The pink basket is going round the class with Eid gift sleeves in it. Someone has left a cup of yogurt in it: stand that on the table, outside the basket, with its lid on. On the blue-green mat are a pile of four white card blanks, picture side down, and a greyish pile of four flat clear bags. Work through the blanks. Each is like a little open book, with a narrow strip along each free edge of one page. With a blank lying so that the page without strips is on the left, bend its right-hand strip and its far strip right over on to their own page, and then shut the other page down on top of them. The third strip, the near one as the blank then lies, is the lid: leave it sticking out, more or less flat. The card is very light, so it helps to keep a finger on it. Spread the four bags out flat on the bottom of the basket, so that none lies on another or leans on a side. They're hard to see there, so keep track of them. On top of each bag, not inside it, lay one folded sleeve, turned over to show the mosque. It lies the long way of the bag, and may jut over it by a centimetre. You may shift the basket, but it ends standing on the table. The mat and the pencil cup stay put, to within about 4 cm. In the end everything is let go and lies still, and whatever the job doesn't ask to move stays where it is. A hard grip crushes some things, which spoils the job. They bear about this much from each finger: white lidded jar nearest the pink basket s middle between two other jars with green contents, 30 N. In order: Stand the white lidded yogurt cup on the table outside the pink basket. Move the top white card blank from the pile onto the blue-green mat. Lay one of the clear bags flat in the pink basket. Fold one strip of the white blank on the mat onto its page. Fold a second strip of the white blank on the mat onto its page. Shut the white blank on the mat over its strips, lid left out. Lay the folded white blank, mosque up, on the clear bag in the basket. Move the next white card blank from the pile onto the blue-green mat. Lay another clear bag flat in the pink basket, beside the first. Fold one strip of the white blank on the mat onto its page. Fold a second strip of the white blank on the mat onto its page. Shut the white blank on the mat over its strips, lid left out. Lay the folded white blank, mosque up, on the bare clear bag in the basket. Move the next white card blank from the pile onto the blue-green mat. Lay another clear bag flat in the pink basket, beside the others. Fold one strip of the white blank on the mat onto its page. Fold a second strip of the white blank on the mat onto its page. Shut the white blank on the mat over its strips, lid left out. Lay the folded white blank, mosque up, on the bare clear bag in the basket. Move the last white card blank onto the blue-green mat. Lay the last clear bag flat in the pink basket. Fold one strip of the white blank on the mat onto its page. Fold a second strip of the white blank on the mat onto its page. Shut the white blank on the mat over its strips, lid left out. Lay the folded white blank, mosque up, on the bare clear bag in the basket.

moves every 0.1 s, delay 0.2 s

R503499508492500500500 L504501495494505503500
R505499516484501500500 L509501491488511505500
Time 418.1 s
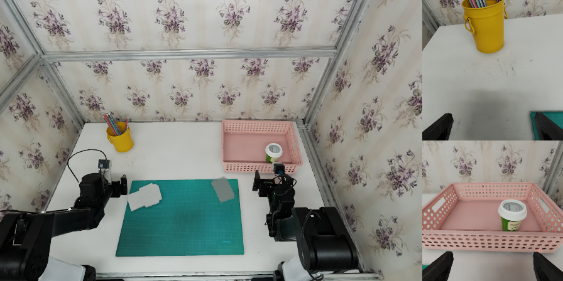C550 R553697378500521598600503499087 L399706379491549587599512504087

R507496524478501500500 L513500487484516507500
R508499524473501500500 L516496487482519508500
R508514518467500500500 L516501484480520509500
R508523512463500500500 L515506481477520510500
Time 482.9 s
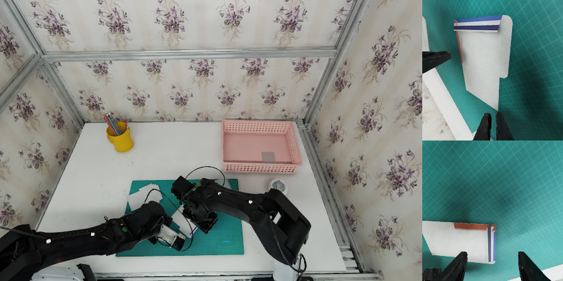C550 R486714334494600505578508438055 L460717338537578551452563439004

L510484508505501494500
L509485507505501494500
L509485507505501494500
L508486506505500495500
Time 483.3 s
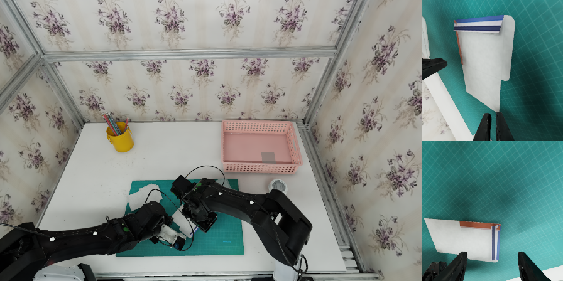C550 R485714335492599507579510439055 L461717339538577551452563439004

L506488504504500496500
L504491503503500497500
L503494502
L501497501
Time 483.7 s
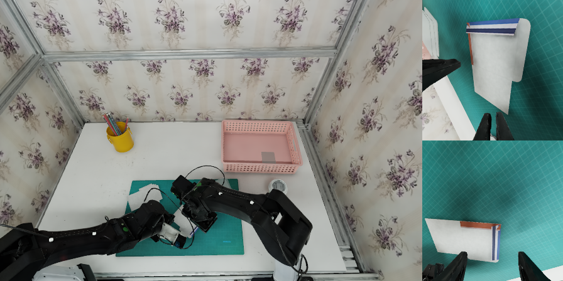C550 R485713335492599507579511439055 L462715340541574553454567442004

hold
hold
R498506502 L501507501
R496511504 L502512503
R495514505 L503516504
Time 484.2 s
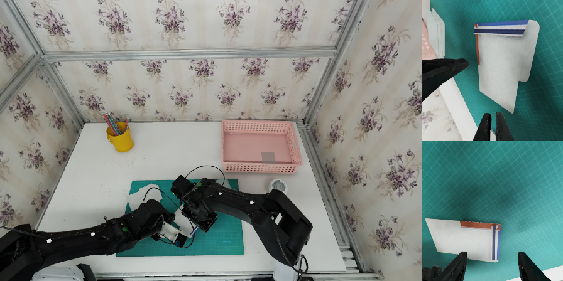C550 R485713335492599507579511439055 L463714341542573554455569443004

R496515504 L501517502
R497518502 L500515501
R498519502498500498500 L500513501
R498520502498500498500 L500514502499501501500
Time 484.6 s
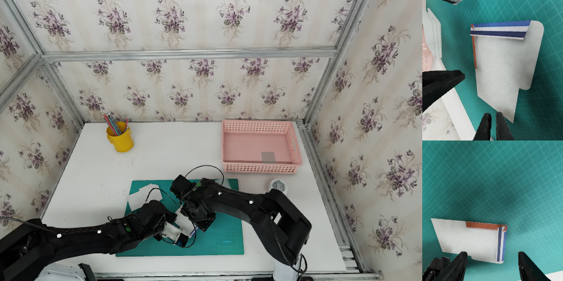C550 R484714336490599509578513439055 L464716342542573555456569443004

R498519502498500497500 L500514501
R498519501497500497500 L500513501
R498518501498500498500 L500513501
R498515501 L499512500
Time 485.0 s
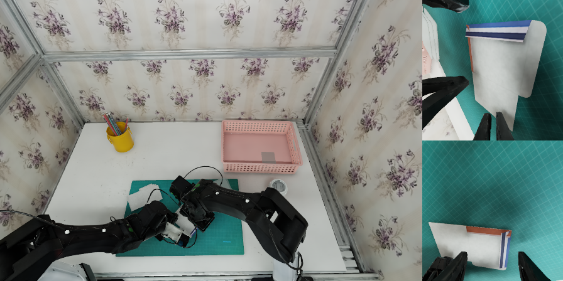C550 R483717337490599508578513439055 L465719342542572555455569443004

R498512500 L498510499
R500512499498500498500 L497508499
R501512499497500497500 L497508498
R502512499497501497500 L496508498
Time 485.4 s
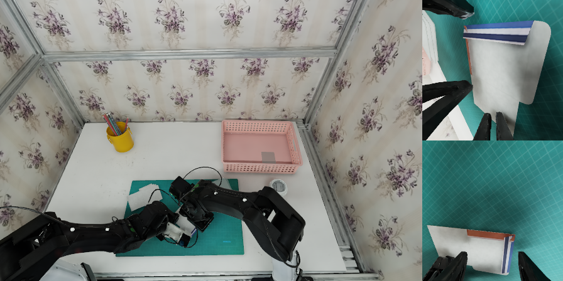C550 R482718337490599509578513439055 L466720343543572555455570444004

R501510499498500498500 L496509498
R500504499 L496508498
L498506498
L498504498
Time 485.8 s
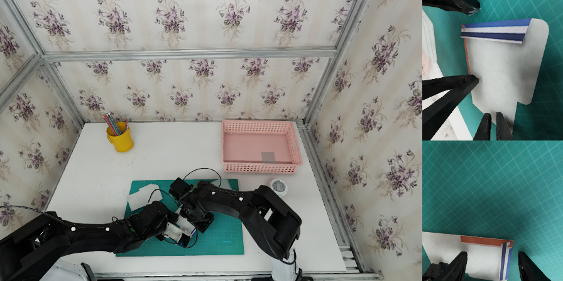C550 R483720337492599507579511439055 L465720343543572555455569443004

L498504498
L498504498
L498504498
L498503498
R496501503 L498503498
R492501506 L498503498
R489501509499501500500 L498503498
R486500512 L498503498
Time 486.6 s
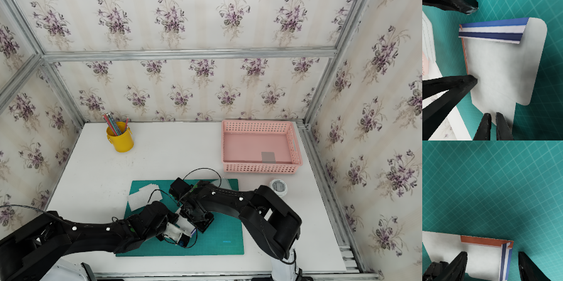C550 R483720337492599507579510439055 L465721343543572555455569443004

R485495512 L498503498
R486489511502501503500 L499503499
R488484509502501503500 L499503498
R488479510503501504500 L499503498
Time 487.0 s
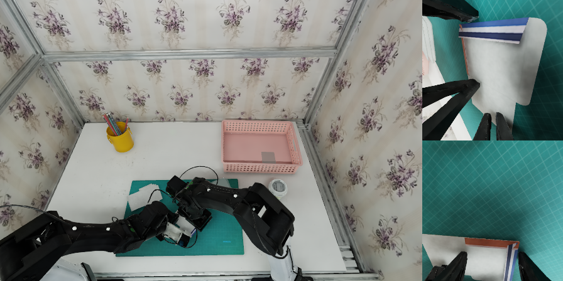C550 R481721338496600504579506439055 L465721343543572555455569443004

R483474513503501505500 L498503499
R479470516503501505500 L498503498
R474468520504501505500 L499503498
R471471523504501506500 L499503498
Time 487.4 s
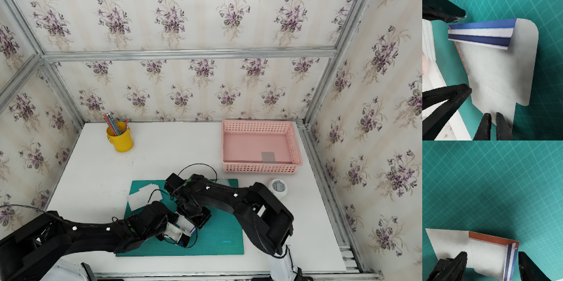C550 R481717338498600503579504439055 L465721343543572555455569443004

R473483522504501506500 L499503498
R481494515502501504500 L499503498
R492502507 L499502498
R494502505 L499502498
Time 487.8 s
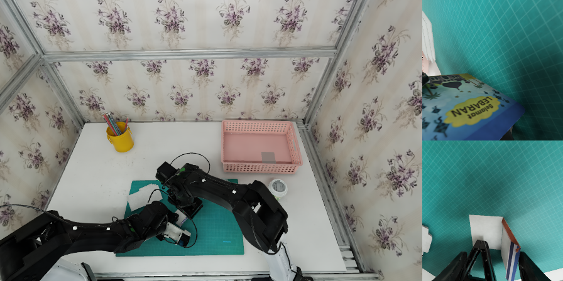C550 R473709345492599507579510439055 L465721343543572555456569443004

R495501505 L499502498
R496501504 L499502498
R497502503 L499502498
R497501503 L499502498
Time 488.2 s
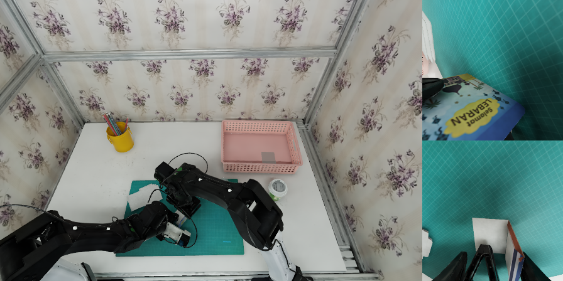C550 R472711346493600506579509439055 L465721343543572555456569443004

R498501502
hold
hold
hold
